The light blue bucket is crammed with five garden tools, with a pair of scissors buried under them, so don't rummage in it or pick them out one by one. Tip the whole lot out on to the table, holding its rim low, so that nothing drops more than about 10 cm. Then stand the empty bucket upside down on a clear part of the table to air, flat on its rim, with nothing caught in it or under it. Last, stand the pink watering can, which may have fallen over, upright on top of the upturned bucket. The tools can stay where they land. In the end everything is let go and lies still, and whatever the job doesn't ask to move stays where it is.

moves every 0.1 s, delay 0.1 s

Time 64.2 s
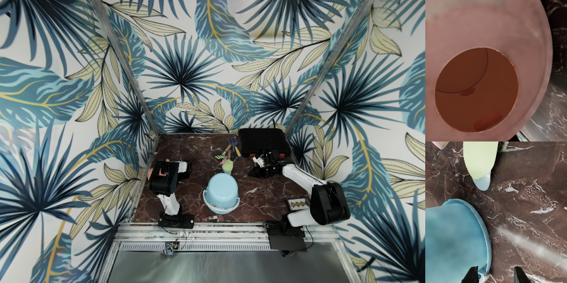C551 R558704346435575513576563518031 L415715337413549495547579460020

L501460498
L500465500
L500477499
L499490497
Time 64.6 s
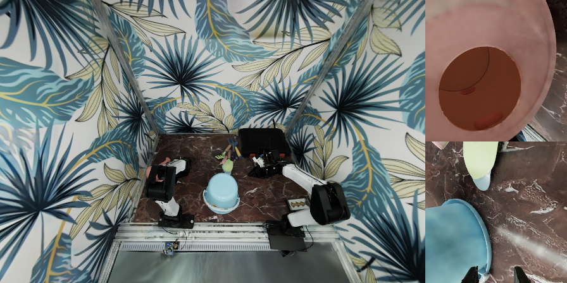C551 R558704346435575513576563518031 L416706337414551495548578460019

L499494498
L500494500
L500495501
L500495502
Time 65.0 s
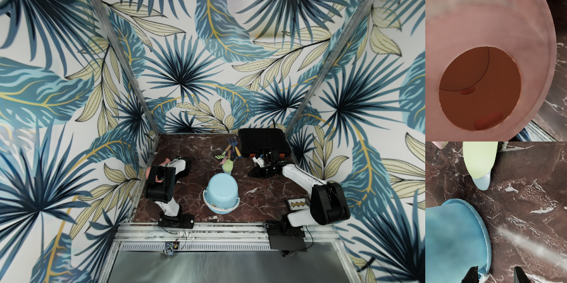C551 R558704346435575513576563518031 L416705336414550494548577457019

L500496503
L500497502
hold
hold
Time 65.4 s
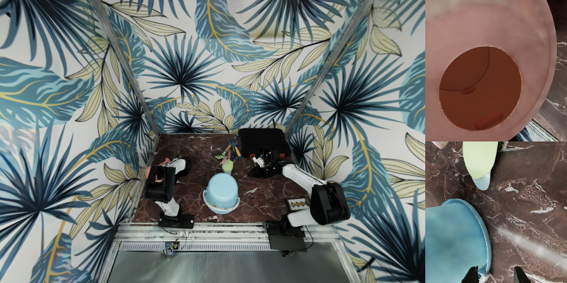C551 R558704346435575513576563518031 L416705337414550494548577458019

hold
hold
L507491498502500495490
L515484495503499489490
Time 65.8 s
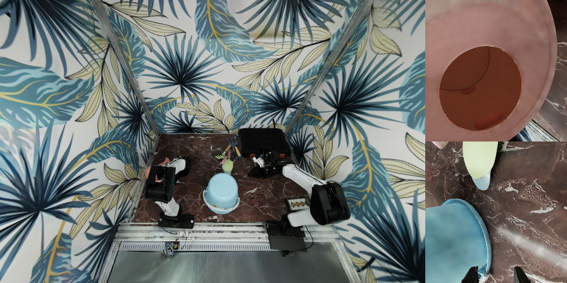C551 R558704346435575513576563518031 L416704337414551494548577459019

L527476492505497482490
L535474488505496477490
L542476487504495475490
L545479485503494474490
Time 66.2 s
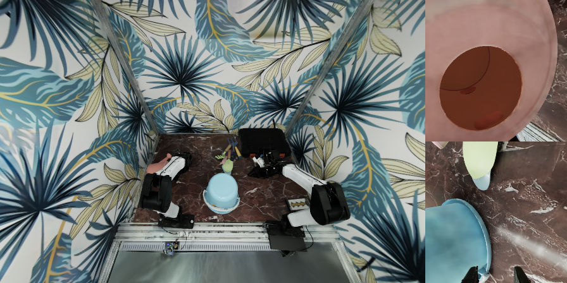C551 R558704346435575513576563518031 L424694337425566499563571469019

L549479491504495474490
L551478495507496475490
L554476500509497475490
L555475503510498476490
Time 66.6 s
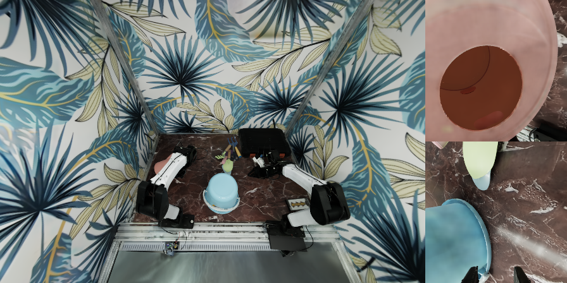C551 R558704346435575513576563518031 L439685338442581506579557477019

L552477503509498478490
L549480502508498479490
L544485500506499482490
L544486500506499482490
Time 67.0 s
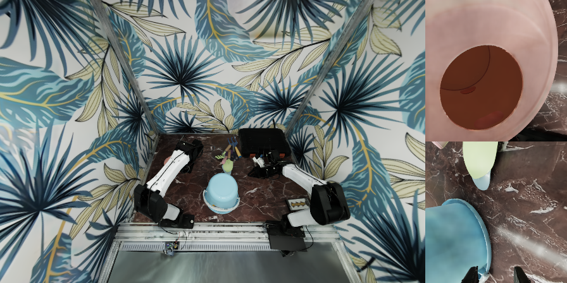C551 R558704346435575513576563518031 L453676341459590517589543484019

L546486500506500482490
L547485501506500482490
L548485499505501482490
L549486498504501482490
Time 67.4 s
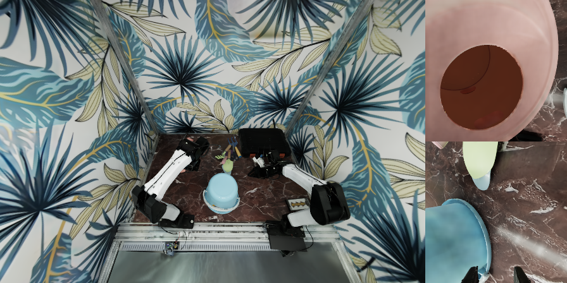C551 R558704346435575513576563518031 L466670341474593525594530486019

L550487497503501482490
L550488494503501481490
L551488492502501481490
L552487490502502480490
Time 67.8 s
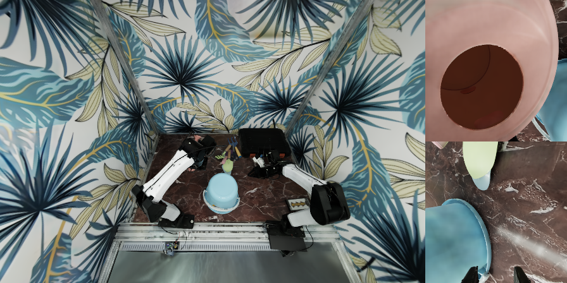C551 R558704346435575513576563518031 L477665340487595530597517486019

L540491494502501484490
L539492491501502485490
L542491488501502484490
L550486484502504481490
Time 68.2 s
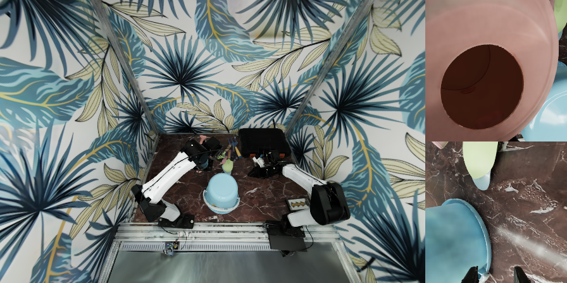C551 R558704346435575513576563518031 L487662336499595531599506485019

L541488489502503483490
L539488485501504484490
L539488480500505484490
L543484472500508482490
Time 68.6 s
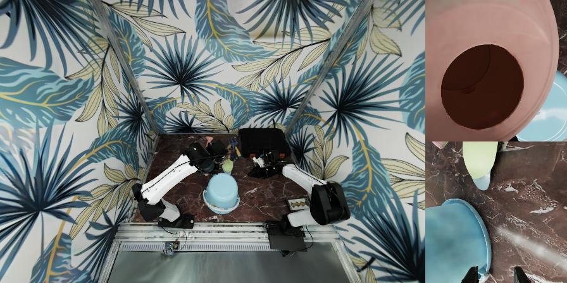C551 R558704346435575513576563518031 L496659330511594532598495482019

L535486479500506484490
L531487476499506484490
L530488471498506484490
L531488465498508483490
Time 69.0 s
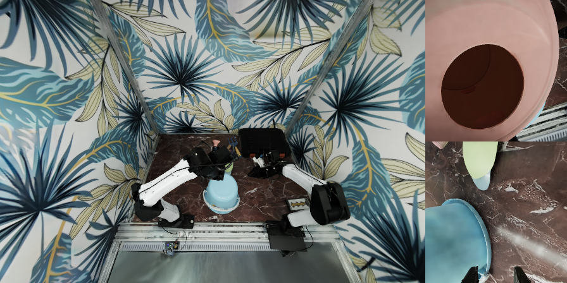C551 R558704346435575513576563518031 L505656321524592530596483476019

L527491470498507485490
L522496475497505488490
L519499479496504490490
L519500479496505490490
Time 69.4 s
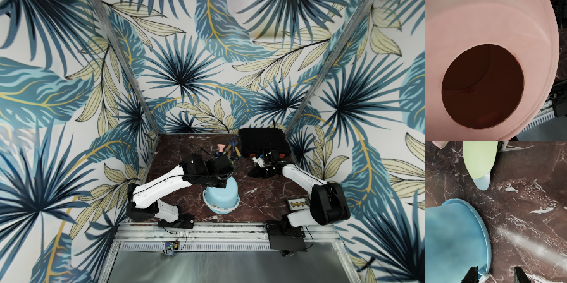C551 R558704346435575513576563518031 L509654312534590527592474472019

L517499481496504490490
L516498483497504491490
L516497486497504491490
L516498487498504492490
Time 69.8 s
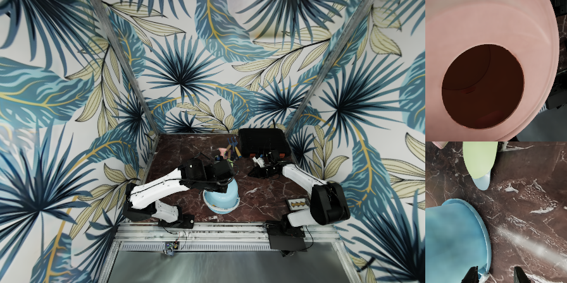C551 R558704346435575513576563518031 L510654308537590524591470472019

L515499487498504493490
L515499487498505493490
L515498489498504493490
L514498492498504494490
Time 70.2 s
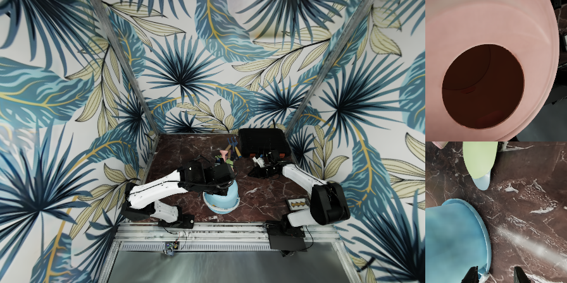C551 R558704346435575513576563518031 L511654305540589522590467471019

L513498493499504494490
L513498494499504494490
L513499495499504495490
L513499495499504495490
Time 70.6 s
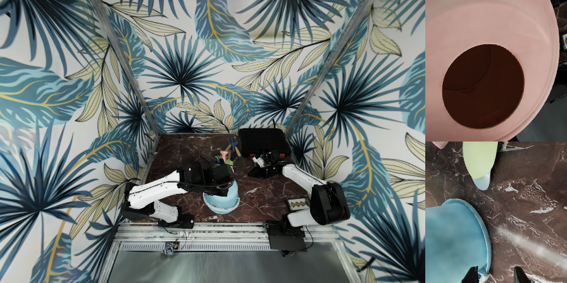C551 R558704346435575513576563518031 L511654305541589522590466472019

L513499495499504495490
L511499496500504496490
L508498497500503497490
L505498499501502498490
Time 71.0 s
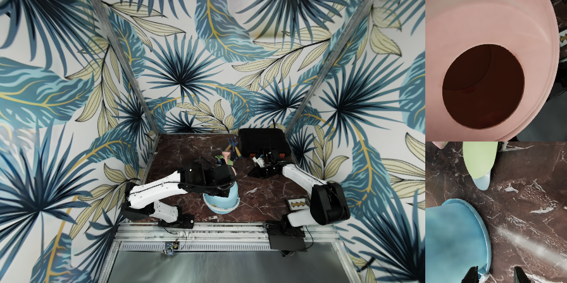C551 R558704346435575513576563518031 L513654304544588520588463471019

L502499500
hold
hold
hold
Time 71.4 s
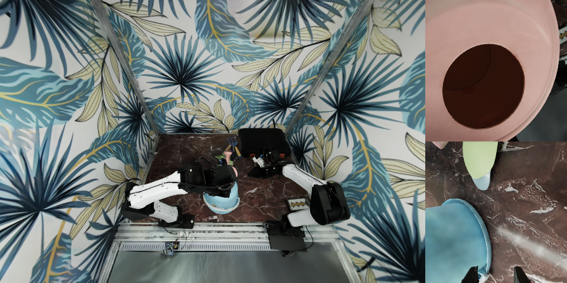C551 R558704346435575513576563518031 L514654303545587520587462469019

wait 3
L498504501499497501490
L497507502499494501490
L497510503498491501490
L498509504498489501490
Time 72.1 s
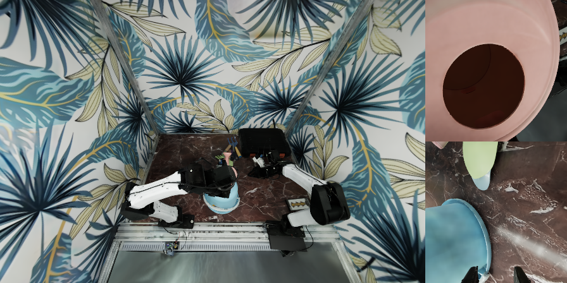C551 R558704346435575513576563518031 L513656303543588520588463471019

L500511505499490500490
L501513505500493499490
L501515504500495499490
L502512504500496498490
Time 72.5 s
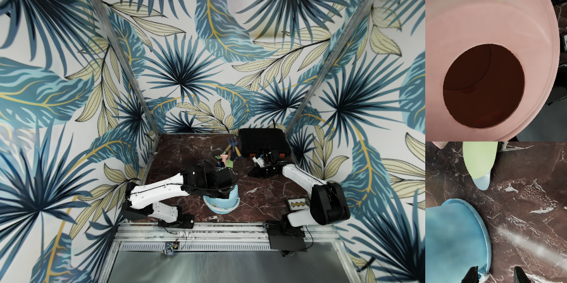C551 R558704346435575513576563518031 L513660303541589521590464476018

L503508504501496497490
L503506504501497497490
L502505504500497499528
L501505503500497501528
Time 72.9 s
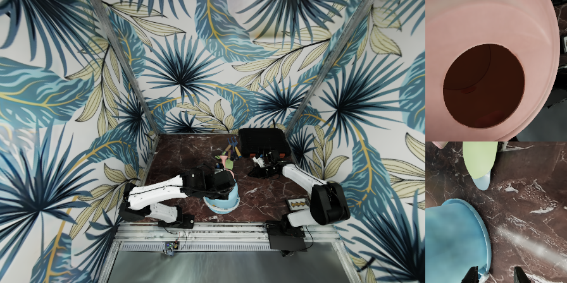C551 R558704346435575513576563518031 L513663304544587522589461477022

L501504503500497501523
L501504503500497502500
L501504503500497502500
L500504503500497501500
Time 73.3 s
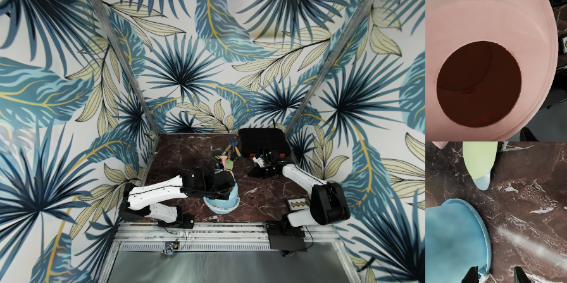C551 R558704346435575513576563518031 L513663304544587522589461477045

L498497501
L495490499
L490479496
L486470493
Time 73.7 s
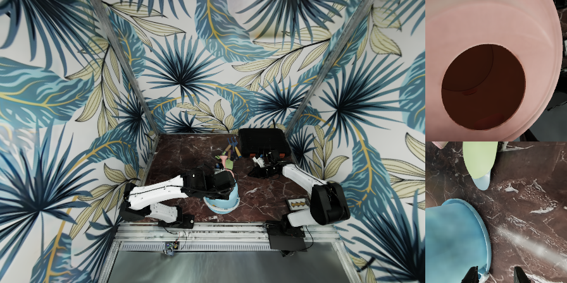C551 R558704346435575513576563518031 L513661304543587523590461479045

L481460491500501497500
L476455490500502495500
L479469493500501497500
L483484495
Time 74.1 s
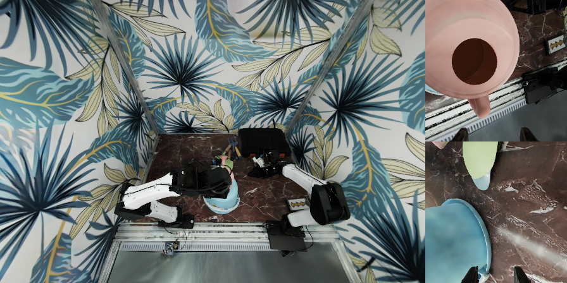C551 R558704346435575513576563518031 L510647301550583523586455477045

L488498498
L493501499
L495500499
L496500499
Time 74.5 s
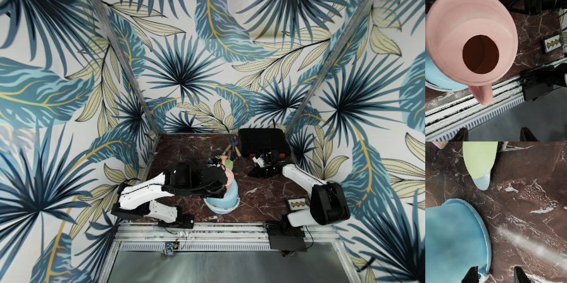C551 R558704346435575513576563518031 L507647301549584523587456477045

L497499499
L499498500
L500498500
L500498500
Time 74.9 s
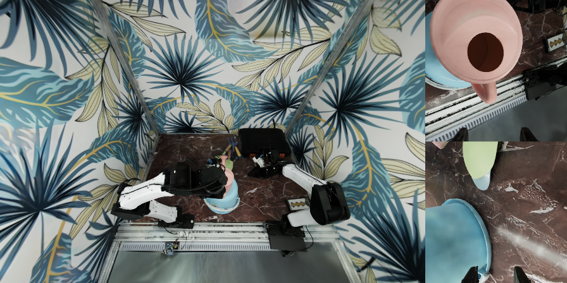C551 R558704346435575513576563518031 L507647301548585523587456477045

hold
hold
hold
hold
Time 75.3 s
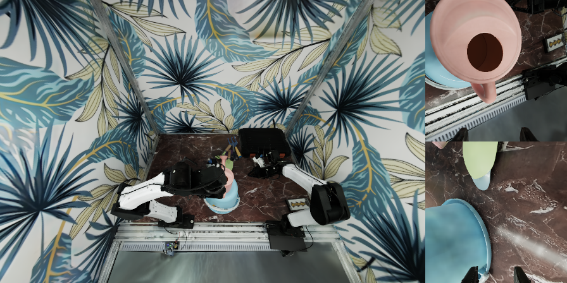C551 R558704346435575513576563518031 L507647301548585523587456477045

hold
hold
hold
hold
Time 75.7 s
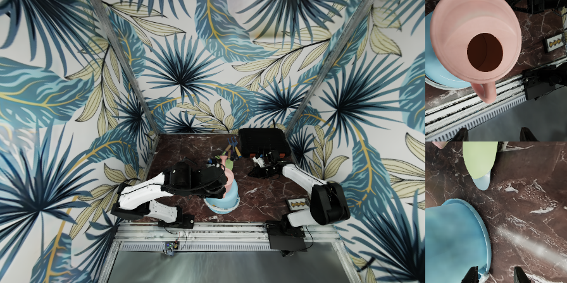C551 R558704346435575513576563518031 L507647301548585523587456477045

hold
hold
hold
hold
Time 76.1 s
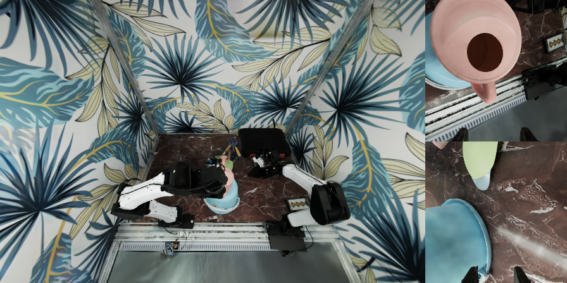C551 R558704346435575513576563518031 L507647301548585523587456477045

done
